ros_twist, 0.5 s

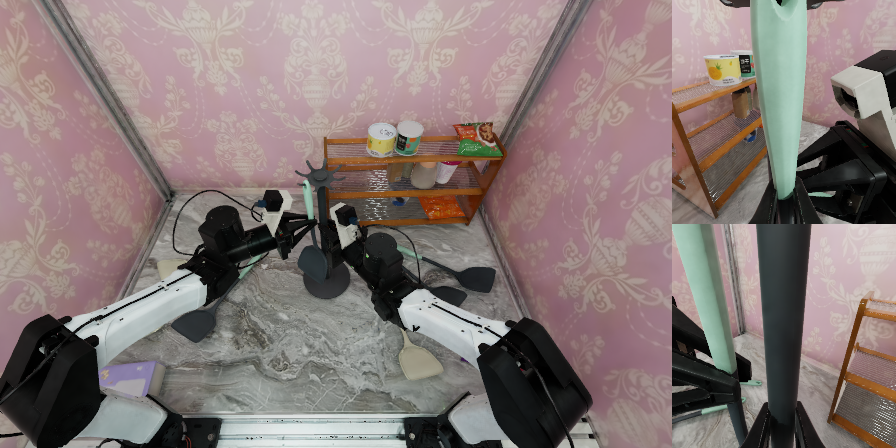R 386 -30 257, 77 63 -4, 63 -77 0, 18. L 371 2 290, 48 -88 -5, -88 -48 1, 12. Camera -47 -55 795, 63 0 -78, 0 -100 0

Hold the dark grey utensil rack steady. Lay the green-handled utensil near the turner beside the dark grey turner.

right_twist: {linear: {x: 0.002, y: -0.001, z: -0.001}, angular: {x: 0.00, y: 0.00, z: 0.00}}
right_gripper: {position: 0.000}
left_twist: {linear: {x: -0.019, y: 0.030, z: 0.035}, angular: {x: 0.00, y: 0.00, z: 0.00}}
left_gripper: {position: 0.000}
